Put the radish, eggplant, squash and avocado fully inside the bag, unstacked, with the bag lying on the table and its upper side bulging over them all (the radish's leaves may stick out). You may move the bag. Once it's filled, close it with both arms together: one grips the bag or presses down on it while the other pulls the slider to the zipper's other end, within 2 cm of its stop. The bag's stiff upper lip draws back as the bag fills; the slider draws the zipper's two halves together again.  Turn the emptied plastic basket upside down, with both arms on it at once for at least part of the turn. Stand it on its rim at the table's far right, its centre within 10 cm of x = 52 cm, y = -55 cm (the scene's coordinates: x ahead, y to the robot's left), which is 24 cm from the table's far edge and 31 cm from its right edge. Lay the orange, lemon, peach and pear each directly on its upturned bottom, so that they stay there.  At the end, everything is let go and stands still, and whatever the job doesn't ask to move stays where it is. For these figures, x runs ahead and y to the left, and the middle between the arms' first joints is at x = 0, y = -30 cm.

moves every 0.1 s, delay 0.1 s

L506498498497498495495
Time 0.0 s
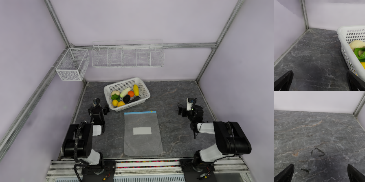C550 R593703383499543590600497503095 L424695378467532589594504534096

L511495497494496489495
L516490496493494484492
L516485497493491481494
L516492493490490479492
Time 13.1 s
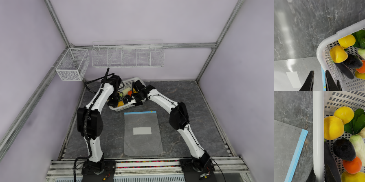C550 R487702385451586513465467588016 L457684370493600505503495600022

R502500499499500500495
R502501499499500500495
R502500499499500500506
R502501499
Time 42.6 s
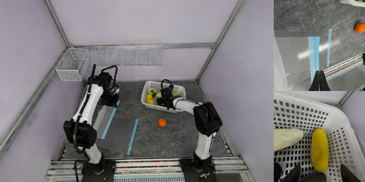C550 R574701400548560564587464468071 L465665355529596502593473477003

R507490507505504500500
R504491506504503500500
R501493505503501500500
R499496503
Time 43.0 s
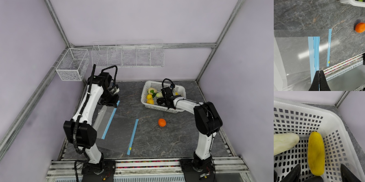C550 R576699401551557564586464464071 L465665355529596502593473477003

hold
hold
hold
R497512493498503507500
R495524487496506513500
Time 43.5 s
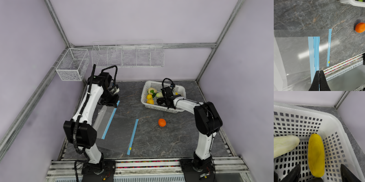C550 R576698402551557565586465463071 L465665355529596502593473477003

R502536494496506514500
R508543503495504513500
R510539507495502510500
R509532511497500508500
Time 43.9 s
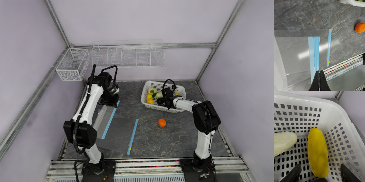C550 R578706402550562560586472457071 L465665355529596502593473477003

R505524514499498506500
R504520516500497505500
R507520516499497503500
R505515510498497502500
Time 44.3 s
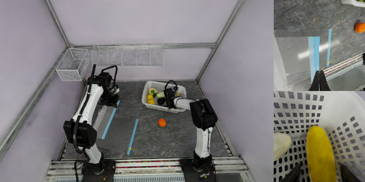C550 R582714406549565559586476456071 L465665355529596502593473477003

R500510506498497502500
R498508504498497502495
R499508505498497502495
R498508504498497502492
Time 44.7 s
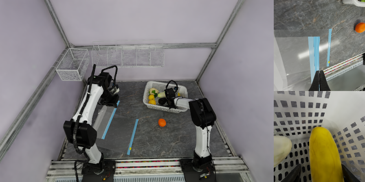C550 R584716408549565559586476455068 L465665355529596502593473477003

R497507502498497502492
R496505501498496502492
R495504501498496502492
R495504501498496502492
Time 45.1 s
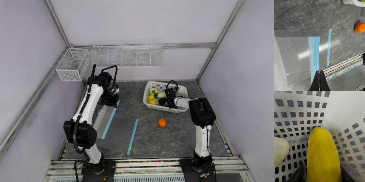C550 R585717409549564559586475455056 L465665355529596502593473477003

R495504500498497503492
R494504500498497503492
R494504500499497502492
R495503500499498502492
